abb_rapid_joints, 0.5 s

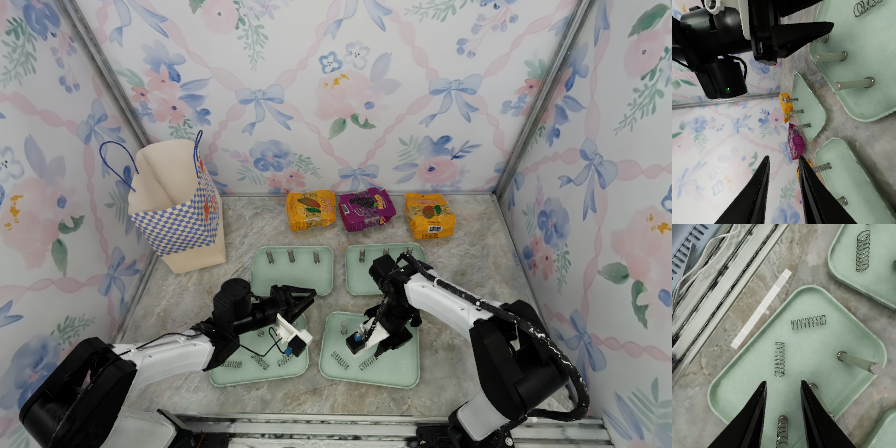R joints 27 91 58 -59 -25 -98, 193 -127 72, -23 36 -90, 83 55 0, 35. L joints -33 83 29 38 30 102, 284 20 153, 43 -87 -25, -7 25 -97, 30. Camera -103 -56 878, 64 1 -76, -3 -100 -3
T_ROB_R: MoveAbsJ [26.8,91.2,57.6,-59.1,-24.5,-97.8], vmax, fine, tool0;
T_ROB_R: g_MoveTo 35.3;
T_ROB_L: MoveAbsJ [-33.0,83.4,29.3,37.8,29.6,102.0], vmax, fine, tool0;
T_ROB_L: g_MoveTo 29.9;

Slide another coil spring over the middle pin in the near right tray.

T_ROB_R: MoveAbsJ [26.9,90.9,57.2,-59.7,-23.9,-97.4], vmax, fine, tool0;
T_ROB_R: g_MoveTo 36.2;
T_ROB_L: MoveAbsJ [-33.0,83.5,29.3,37.8,29.6,102.0], vmax, fine, tool0;
T_ROB_L: g_MoveTo 31.0;
